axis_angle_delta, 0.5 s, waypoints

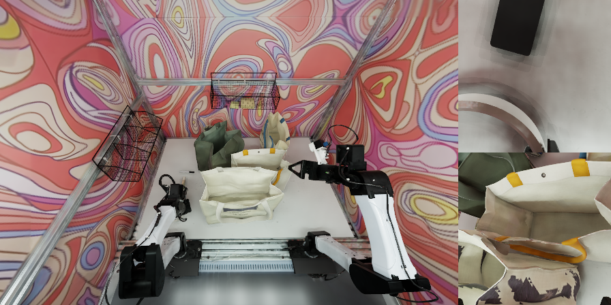R 234 -209 349, 57 54 -62, 24 -83 -50, 92. L 188 321 31, 28 8 -96, 32 -95 1, 7. Camera -124 67 893, 63 1 -77, 0 -100 -1

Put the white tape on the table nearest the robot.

right position: 0.0 0.0 0.0
left position: 0.2 0.3 -1.4; rotation: 0.57 -0.73 0.38 2.3; gripper: 0.1
